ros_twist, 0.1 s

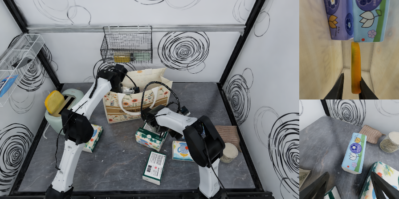R 334 -225 125, 38 -73 -57, -89 -47 0, 84. L 495 99 138, 29 -5 -96, -94 -19 -28, 29. Camera -127 -51 879, 64 -1 -77, -1 -100 1

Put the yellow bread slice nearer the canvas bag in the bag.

right_twist: {linear: {x: 0.000, y: 0.000, z: 0.000}, angular: {x: 0.00, y: 0.00, z: 0.00}}
right_gripper: {position: 0.084}
left_twist: {linear: {x: 0.014, y: -0.027, z: 0.118}, angular: {x: 0.16, y: -0.39, z: -0.35}}
left_gripper: {position: 0.030}
